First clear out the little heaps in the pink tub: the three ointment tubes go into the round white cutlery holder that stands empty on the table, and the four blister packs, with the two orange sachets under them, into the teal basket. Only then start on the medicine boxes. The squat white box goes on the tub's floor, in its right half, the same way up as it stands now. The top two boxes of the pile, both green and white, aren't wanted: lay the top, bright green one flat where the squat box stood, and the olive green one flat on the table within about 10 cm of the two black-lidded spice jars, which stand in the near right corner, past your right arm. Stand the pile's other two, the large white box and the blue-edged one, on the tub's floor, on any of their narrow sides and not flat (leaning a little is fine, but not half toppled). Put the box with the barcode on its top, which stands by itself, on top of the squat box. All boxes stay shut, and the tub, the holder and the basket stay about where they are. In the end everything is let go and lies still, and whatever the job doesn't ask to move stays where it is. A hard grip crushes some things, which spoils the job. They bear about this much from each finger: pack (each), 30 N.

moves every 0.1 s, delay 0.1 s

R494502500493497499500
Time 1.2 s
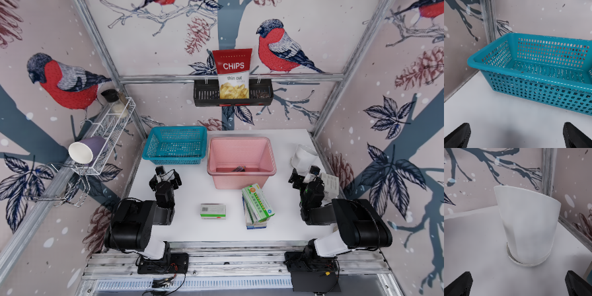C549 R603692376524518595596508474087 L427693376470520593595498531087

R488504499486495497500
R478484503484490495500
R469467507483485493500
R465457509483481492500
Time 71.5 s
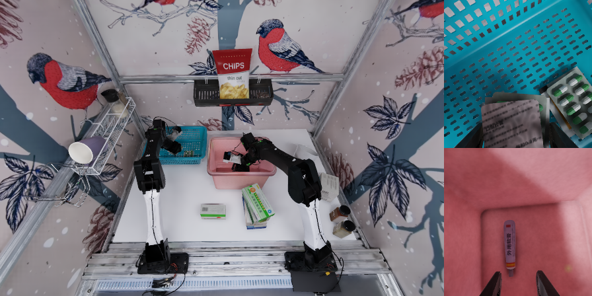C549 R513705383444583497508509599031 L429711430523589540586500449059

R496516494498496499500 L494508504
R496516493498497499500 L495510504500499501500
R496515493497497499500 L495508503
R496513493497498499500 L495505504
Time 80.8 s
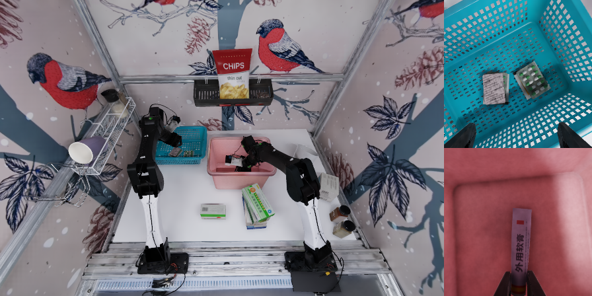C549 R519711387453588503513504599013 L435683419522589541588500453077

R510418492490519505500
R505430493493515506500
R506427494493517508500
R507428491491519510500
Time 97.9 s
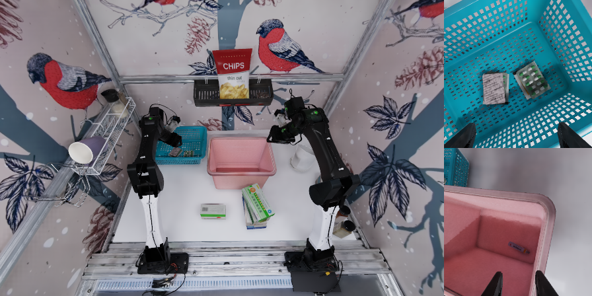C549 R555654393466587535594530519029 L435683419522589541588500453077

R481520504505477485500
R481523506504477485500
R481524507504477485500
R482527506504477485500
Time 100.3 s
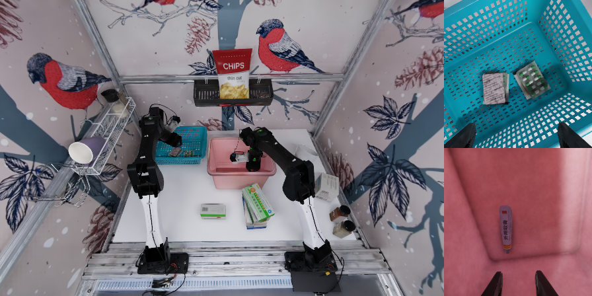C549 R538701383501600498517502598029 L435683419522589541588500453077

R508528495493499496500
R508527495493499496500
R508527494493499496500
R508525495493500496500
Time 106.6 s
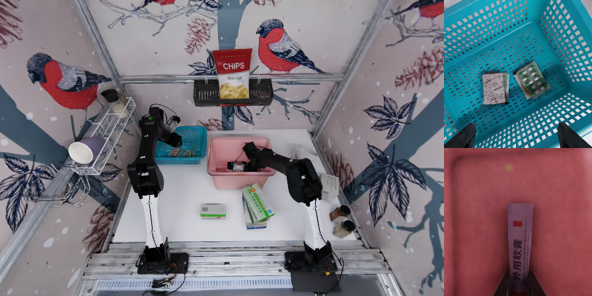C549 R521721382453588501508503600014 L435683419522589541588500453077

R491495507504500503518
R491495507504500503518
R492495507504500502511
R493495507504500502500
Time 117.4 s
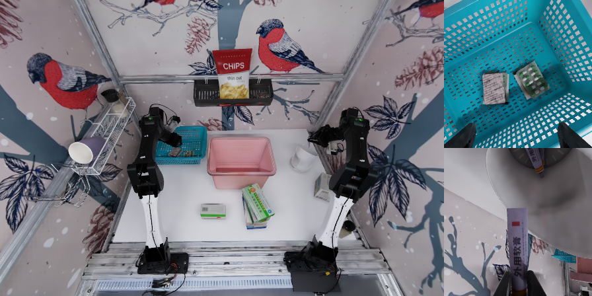C549 R613672411456574550436513424014 L435683419522589541588500453077

R501498502
hold
hold
hold
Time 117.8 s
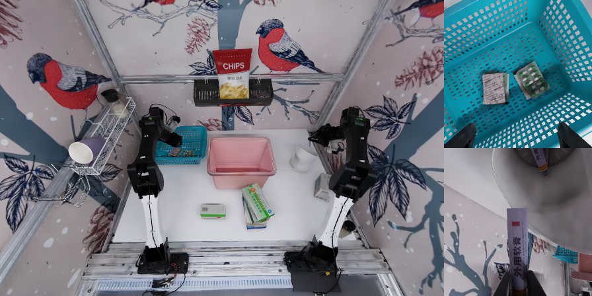C549 R614671411457574551436515425014 L435683419522589541588500453077

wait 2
R500507500499499499500
R501515499497498499500
R501522499496498499500
R502528499494497499500
R501530499494496499500
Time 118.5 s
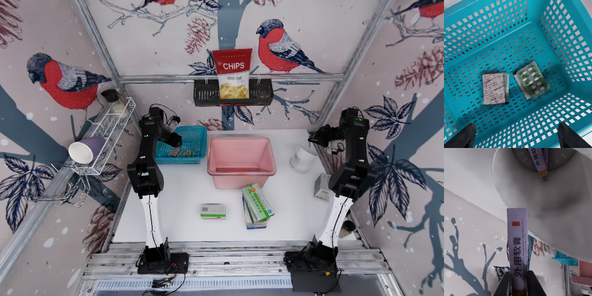C549 R614674411458576549436514424014 L435683419522589541588500453077

R502530499495496498500
R502526498495496498500
R502523498496496498500
R503524498496496498500
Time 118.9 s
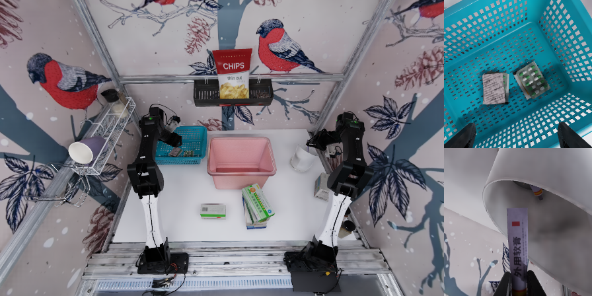C549 R615682411457579544438509422014 L435683419522589541588500453077

R503525498496496498500
R502520498497497498500
R502517498497497499500
R501515498498497499500
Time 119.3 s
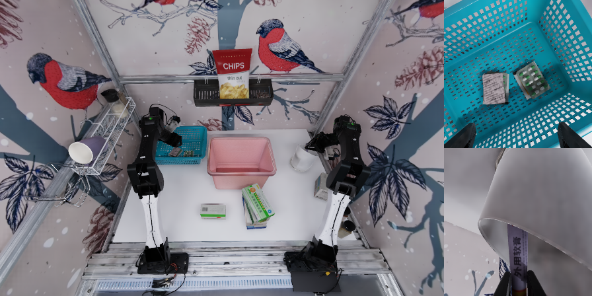C549 R616689411457581540440507420014 L435683419522589541588500453077

R502514499498498499500
R500509498
R500506498
R500505498
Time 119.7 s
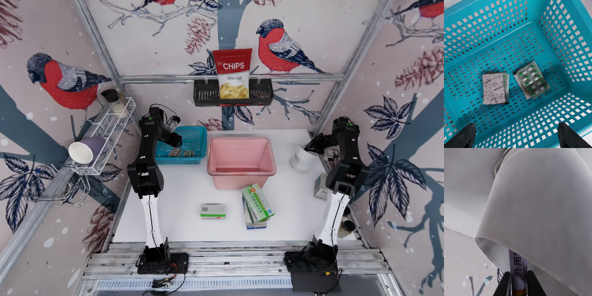C549 R616691411457582538441506419014 L435683419522589541588500453077

R500504499
R500503499500498500516
R499503499500498500516
R499503499500499500510
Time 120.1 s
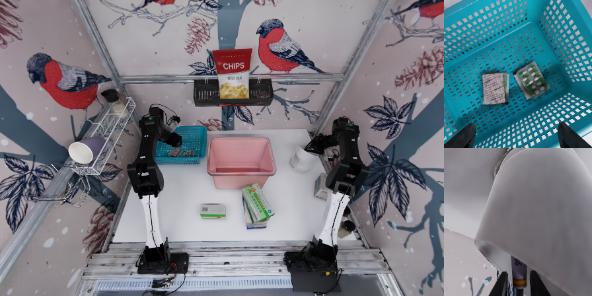C549 R616692411457582538442507419024 L435683419522589541588500453077

R499503499
R500502499
hold
R500498501
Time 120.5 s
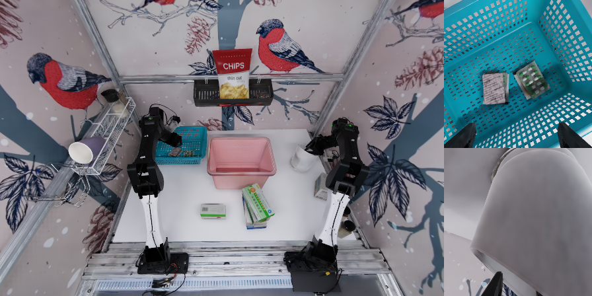C549 R616693411457582537442506419029 L435683419522589541588500453077

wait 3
R498490500501501501500
R496481500503502502500
R495472500504503503500
R494463501506504503500
R494455501508504502500
R494447501510504502500
R495442500511504501500
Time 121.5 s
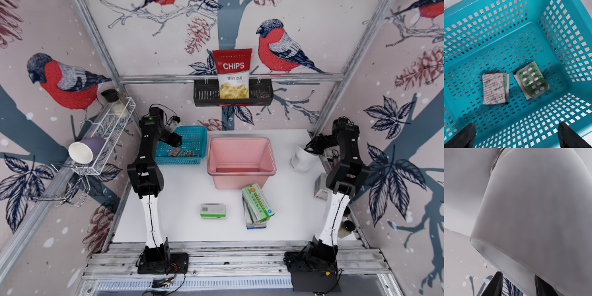C549 R616690411456581539440505420029 L435683419522589541588500453077

R495443500512504501500
R495447498512501499500
R495452496511498497500
R496464491510492492500
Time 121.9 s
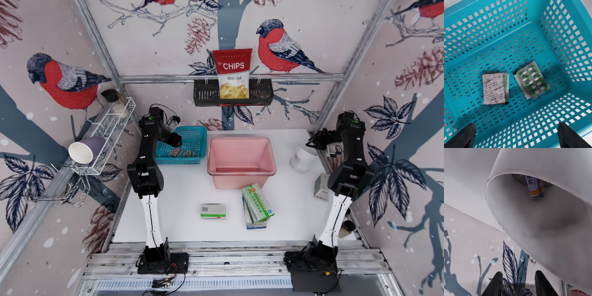C549 R615679411458578546438512422029 L435683419522589541588500453077

R498473488510486487500
R499477482510481484500
R499480478509479481500
R499482474508478480500
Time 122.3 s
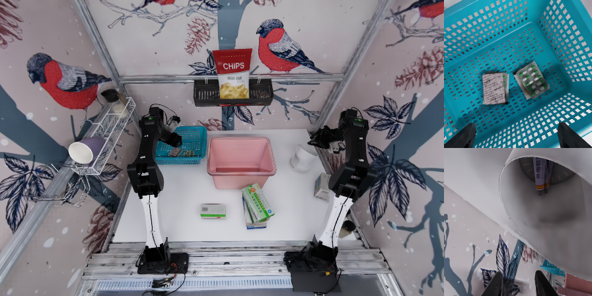C549 R615675410459578547450524417029 L435683419522589541588500453077

R500484472508478479500
R501484471508477479500
R502485471508477480500
R503486472509477480508
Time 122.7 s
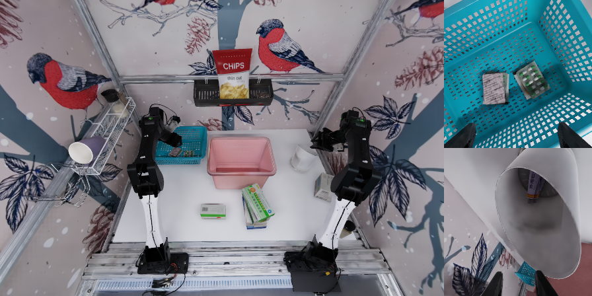C549 R615674403463582543474535410029 L435683419522589541588500453077

R502489472508477480508
R504490473508477480533
R507489476509477480529
R510492478509476480535
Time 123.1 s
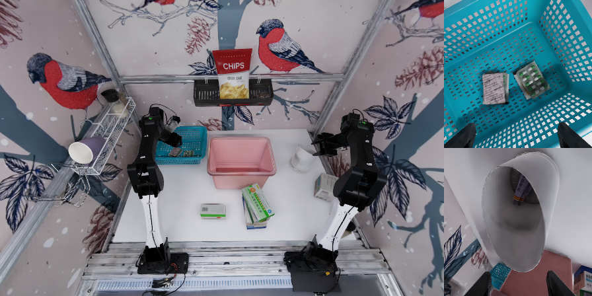C549 R614674394467586538501540409058 L435683419522589541588500453077

R512494478509476480521
R513497478508476480511
R514498478508476480500
R515498480508476479500
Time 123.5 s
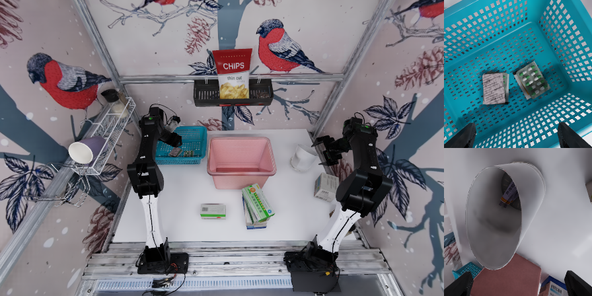C549 R617676387471590534528542413086 L435683419522589541588500453077

R517499480508476479500
R519500481508476478500
R521502481508476478500
R524503482508477477500
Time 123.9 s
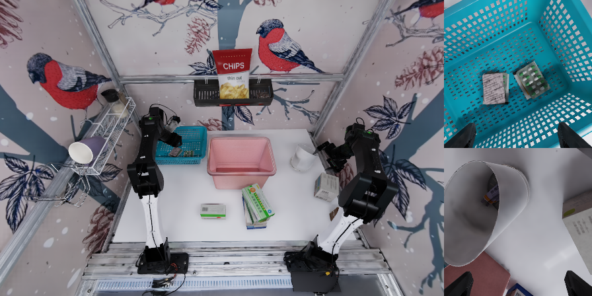C549 R620680380479593531553538424086 L435683419522589541588500453077

R525504483508478476500
R527505484508479475500
R529505485508480474500
R529505486507482474500
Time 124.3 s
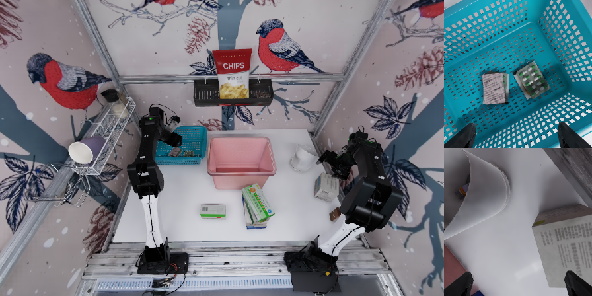C549 R626686372489595530574528439086 L435683419522589541588500453077

R526505489507484476500
R521500494507488480500
R517498497506491483500
R515497499506493485500
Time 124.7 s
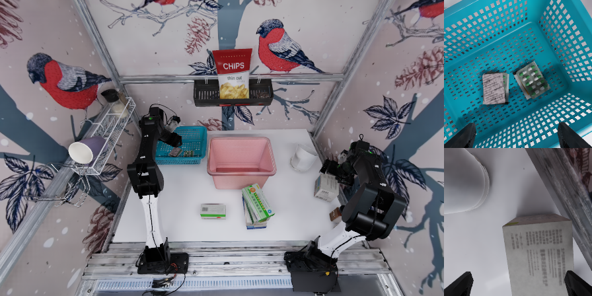C549 R631692367501595530586515451086 L435683419522589541588500453077

R512496498505494487500
R510496498505495489500
R509495499505496490500
R508494500505497491500
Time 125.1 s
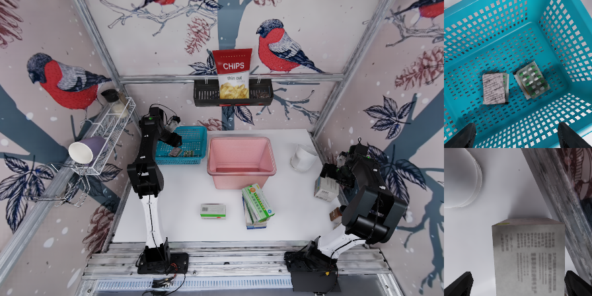C549 R633694365507595532590508457086 L435683419522589541588500453077

R507494500504498492500
R507494501504498492500
R505494500504498493500
R504493500504499494500
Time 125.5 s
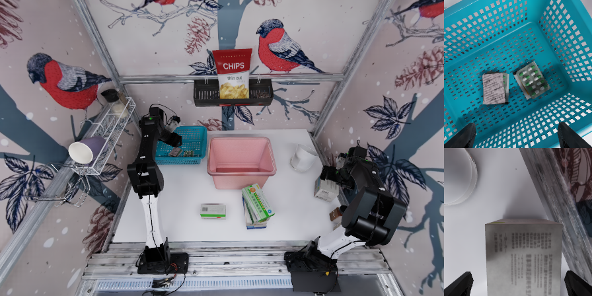C549 R634696364510594532592504460086 L435683419522589541588500453077

R503491501504499495500
R503489502504500496500
R503489502504500496500
R503489502504500496500
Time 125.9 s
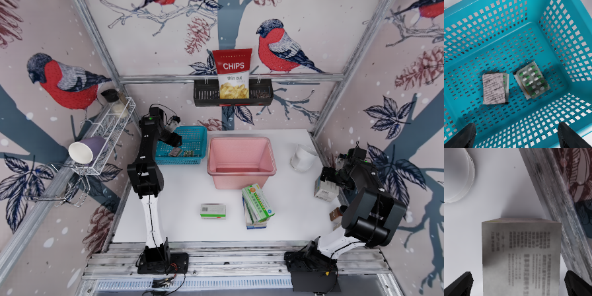C549 R634697364511594532592502461086 L435683419522589541588500453077

R503490502504500497500
R503491502504500497500
R502495501
hold
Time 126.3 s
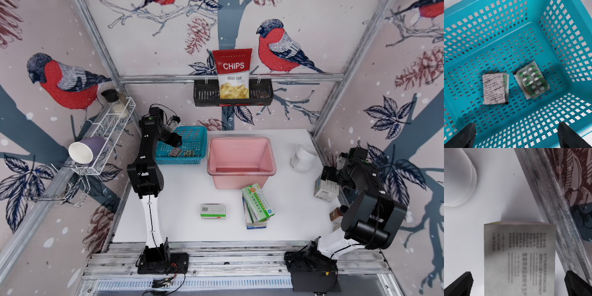C549 R635694364514593535592501461086 L435683419522589541588500453077

hold
hold
hold
R501507501501501500500
R502513503502502499500
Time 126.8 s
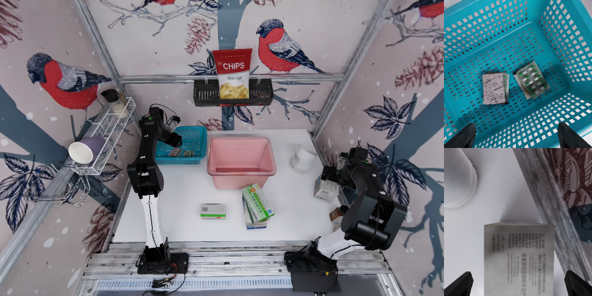C549 R635694364515592536592500461086 L435683419522589541588500453077

R502519502
R502518503
R503515504
R503513505501501500500
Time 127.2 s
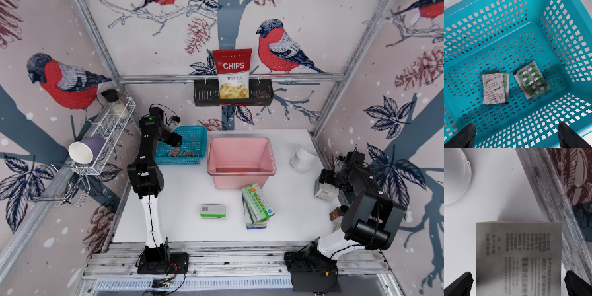C549 R635700363515592536592500461086 L435683419522589541588500453077

R503512504
R501513502
R500515501
R499516499497501503500
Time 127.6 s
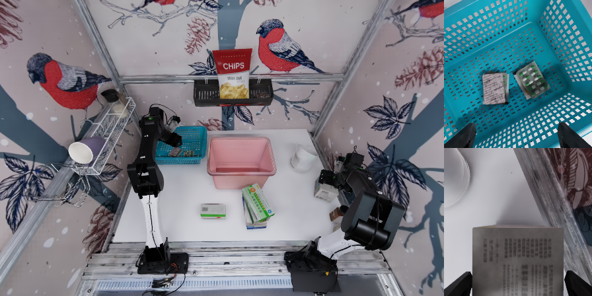C549 R635701364517591538592500461086 L435683419522589541588500453077

R500516499497502503500
R499515499497501503500
R499513499498501502500
R499511499498501502500
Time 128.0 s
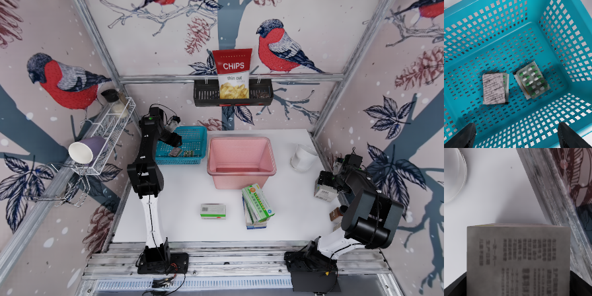C549 R635704364516592537592500461086 L435683419522589541588500453077

R499509500498501502500
R499508500498501502500
R499508500498501502500
R500508500498502502500
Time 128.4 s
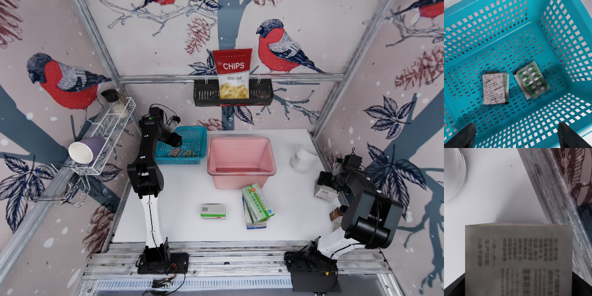C549 R635704364516592537592500461086 L435683419522589541588500453077

R500507500
R500503500
hold
hold
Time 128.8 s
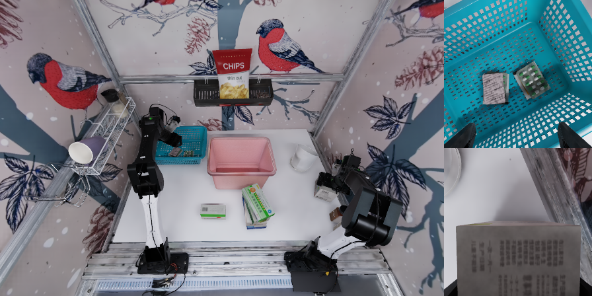C549 R635707363515593535592500460086 L435683419522589541588500453077

hold
hold
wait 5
R500499501500499500495
R500499501500499500495
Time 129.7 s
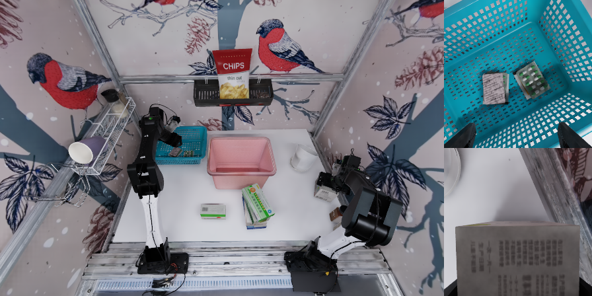C549 R635706363515593535591501459085 L435683419522589541588500453077

R500500500500499500492
R499500499500499500492
R499500499500500500492
R499500500500500500492
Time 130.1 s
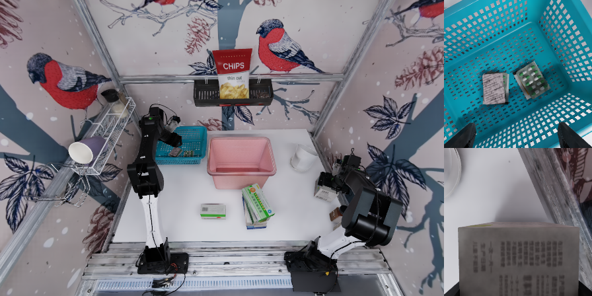C549 R635706364515592535591501459077 L435683419522589541588500453077

R499500500500500500492
R500500499500500500492
R500500499500500500495
R500500499500500500506
